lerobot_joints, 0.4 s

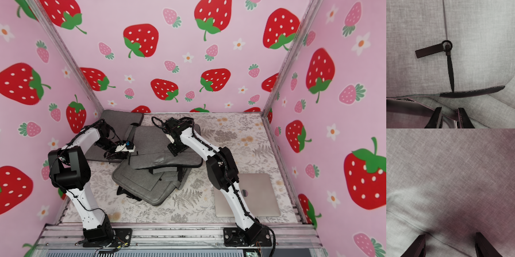R joints 39 132 120 -64 1 -1, 399 8 83, 19 15 -97, 62 -78 1, 59. L joints 10 118 91 -70 24 101, 371 303 64, -2 -42 -91, -100 0 3, 18. Camera -92 -88 879, 63 1 -78, 0 -100 -2
{"right_j1.pos": 39.1, "right_j2.pos": 131.9, "right_j3.pos": 120.1, "right_j4.pos": -64.4, "right_j5.pos": 0.7, "right_j6.pos": -0.6, "right_grip.pos": 64, "left_j1.pos": 9.9, "left_j2.pos": 117.9, "left_j3.pos": 91.3, "left_j4.pos": -69.5, "left_j5.pos": 23.7, "left_j6.pos": 100.6, "left_grip.pos": 19}

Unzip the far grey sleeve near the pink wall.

{"right_j1.pos": 38.9, "right_j2.pos": 129.9, "right_j3.pos": 114.7, "right_j4.pos": -58.8, "right_j5.pos": 0.8, "right_j6.pos": -0.3, "right_grip.pos": 65, "left_j1.pos": 9.5, "left_j2.pos": 116.7, "left_j3.pos": 89.7, "left_j4.pos": -67.6, "left_j5.pos": 24.2, "left_j6.pos": 98.3, "left_grip.pos": 18}
